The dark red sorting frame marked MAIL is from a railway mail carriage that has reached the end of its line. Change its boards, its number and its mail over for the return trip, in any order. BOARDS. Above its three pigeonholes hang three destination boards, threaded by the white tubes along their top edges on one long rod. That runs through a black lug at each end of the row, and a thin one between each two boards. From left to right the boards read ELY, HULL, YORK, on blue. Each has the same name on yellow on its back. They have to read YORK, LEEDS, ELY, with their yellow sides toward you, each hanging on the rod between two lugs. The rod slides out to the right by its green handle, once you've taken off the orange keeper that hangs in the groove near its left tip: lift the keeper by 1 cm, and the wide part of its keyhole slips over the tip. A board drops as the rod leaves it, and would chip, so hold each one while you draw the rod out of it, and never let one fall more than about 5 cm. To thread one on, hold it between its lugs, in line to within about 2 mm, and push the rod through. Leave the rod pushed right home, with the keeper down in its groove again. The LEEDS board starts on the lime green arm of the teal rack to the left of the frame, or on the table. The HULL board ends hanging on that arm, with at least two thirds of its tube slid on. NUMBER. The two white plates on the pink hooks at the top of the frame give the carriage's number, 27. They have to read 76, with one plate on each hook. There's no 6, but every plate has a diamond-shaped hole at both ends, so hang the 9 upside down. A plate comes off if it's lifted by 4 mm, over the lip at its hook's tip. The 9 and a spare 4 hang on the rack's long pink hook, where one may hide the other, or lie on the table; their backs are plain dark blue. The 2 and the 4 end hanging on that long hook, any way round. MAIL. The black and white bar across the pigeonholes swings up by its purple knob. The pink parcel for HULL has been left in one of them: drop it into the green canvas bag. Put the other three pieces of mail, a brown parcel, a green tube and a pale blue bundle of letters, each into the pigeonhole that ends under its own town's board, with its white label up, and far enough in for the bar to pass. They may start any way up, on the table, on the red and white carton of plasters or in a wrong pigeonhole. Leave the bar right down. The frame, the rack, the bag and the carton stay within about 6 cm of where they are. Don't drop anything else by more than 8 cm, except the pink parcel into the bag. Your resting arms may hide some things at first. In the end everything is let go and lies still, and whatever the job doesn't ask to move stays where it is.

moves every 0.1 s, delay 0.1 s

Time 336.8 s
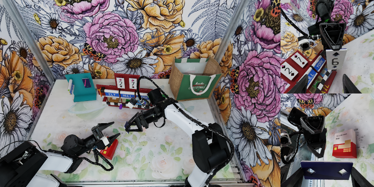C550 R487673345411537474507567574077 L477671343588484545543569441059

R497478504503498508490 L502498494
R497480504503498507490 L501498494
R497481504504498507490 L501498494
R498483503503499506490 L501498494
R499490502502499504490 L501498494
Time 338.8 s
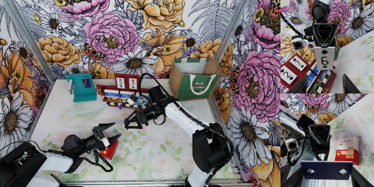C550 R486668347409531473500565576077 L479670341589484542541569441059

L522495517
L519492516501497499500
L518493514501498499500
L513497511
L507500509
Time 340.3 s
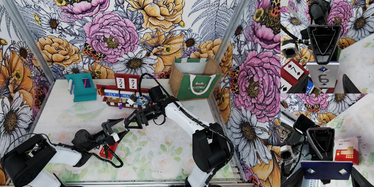C550 R486668347409531474500565576077 L487668346589483543542570442053

L500499500500500500483
L500500499500501500490
L500500499500501500490
L500500499500501500490
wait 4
R500499499500500500518 L499500500
R500500499499500500518 L498500501500499500490
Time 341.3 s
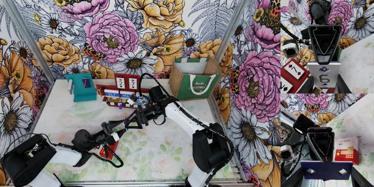C550 R486668347409532474500565576081 L487668346589482543542570442040

R503502493497498499513 L498500500
R506505487494497497500 L497499500500500500490
R515502489493497497500 L493509496496501502490
R523500493493498497500 L488519491492503505490
R528503508498501493500 L475526497484500508490
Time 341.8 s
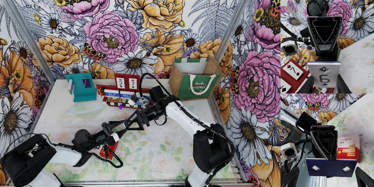C550 R489666345410533472500565576094 L487669346589484542540569440040

R528511518501503490500 L466527503478498509490
R515519523511505481500 L455509518477491506490
R504523523520507473500 L448499527475487504490
R492519530528512469500 L443500531471482503490
R485510537534516469500 L442502533468479502490
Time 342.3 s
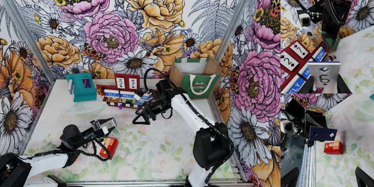C550 R495667354417554487517546587094 L468668354582499557547559434039

R483504552538524474500 L440512535463474502490
R485503564539530478500 L437519537459469501490
R486508575538537484500 L439523537459468502490
R486513579536541488500 L440523535460467502490
R490506576536546496470 L447518528466471501490
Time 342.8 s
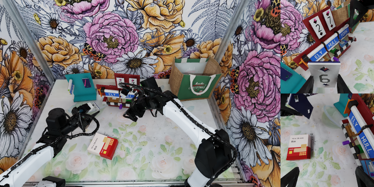C550 R486668372437568539546493588094 L445665370557526578570534437039

R493495573537548503470 L451514522472474501490
R501485560536551512484 L461510513480479500490
R507475549536552520500 L470505508486484500490
R516471530534551526500 L480504504491489500490
R521471515533550531500 L486502503495493500490
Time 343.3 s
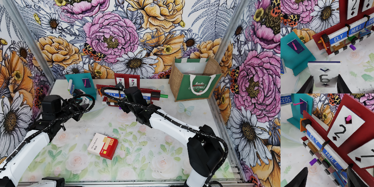C550 R483664390467536587584469544064 L433667377539545580583520448039

R524475502528545533500 L490501502497495500490
R524478494525540533500 L493500502499496500490
R522490491518531528500 L494497503500497500490
R519501489513525523500 L494496503501497500490
R517510498507518515500 L494496503501497500490
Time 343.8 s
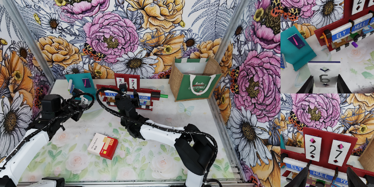C550 R487655389498505600599489503064 L432668376537548580584519450040

R515515508504514510500 L495496503
R512516512501510506500 L497497502
R509514513501507504500 L498498501
R507510510500506503500
R504508506501504503500
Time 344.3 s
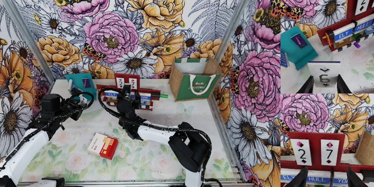C550 R491656391510500600600499490064 L430668377535548581585519452040

R501508503500503502500
R500511502500503502500
R500511503499503501500
R500511503500503501500
R500510502
